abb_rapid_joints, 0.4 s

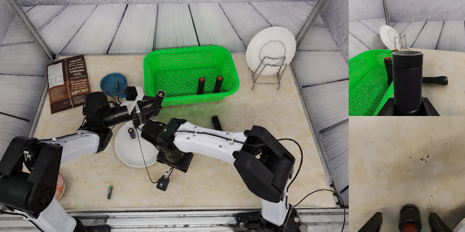R joints 53 114 79 -57 0 -100, 216 -22 25, -1 -2 -100, 46 89 -2, 55. L joints -20 105 48 53 55 5, 371 28 186, 26 -96 -5, -96 -26 -5, 27. Camera -24 -5 800, 49 -3 -87, -8 -100 -1
T_ROB_R: MoveAbsJ [52.8,114.1,79.4,-57.3,0.3,-100.1], vmax, fine, tool0;
T_ROB_R: g_MoveTo 55.1;
T_ROB_L: MoveAbsJ [-19.5,104.7,47.8,52.9,54.8,5.4], vmax, fine, tool0;
T_ROB_L: g_MoveTo 26.7;

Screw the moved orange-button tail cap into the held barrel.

T_ROB_R: MoveAbsJ [52.4,114.0,79.0,-55.8,0.1,-100.1], vmax, fine, tool0;
T_ROB_R: g_MoveTo 41.6;
T_ROB_L: MoveAbsJ [-19.5,104.7,47.9,52.9,54.8,5.4], vmax, fine, tool0;
T_ROB_L: g_MoveTo 0.0;
